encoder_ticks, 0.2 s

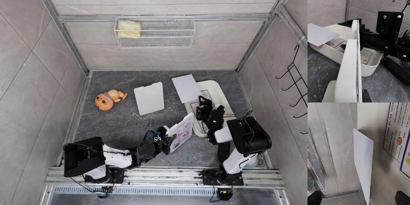R joints 10 101 19 70 -4 90, 396 -221 110, 95 24 -20, -20 -4 -98, 93. L joints -72 87 20 58 -21 -16, 175 -50 163, 62 -77 -14, -74 -64 22, 14. Camera -104 28 932, 52 3 -85, 2 -100 -2
2167,3196,2263,2849,2006,3070,93,1226,3039,2277,2710,1809,1870,14

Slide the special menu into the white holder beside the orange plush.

2167,3196,2263,2849,2006,3070,94,1239,2877,2312,2534,1805,1949,0
